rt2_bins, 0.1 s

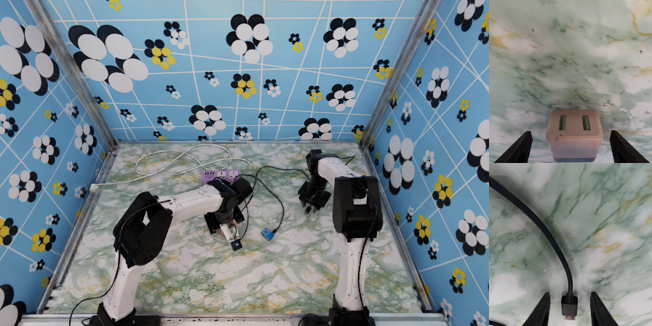R 400 -281 14, -6 3 -100, -58 -82 1, 38. L 324 37 23, 16 8 -98, -42 91 0, 76. Camera -123 -45 893, 64 1 -77, 1 -100 -1

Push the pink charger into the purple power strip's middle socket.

0 128 128 128 128 128 128 152 127 129 127 128 128 130 46
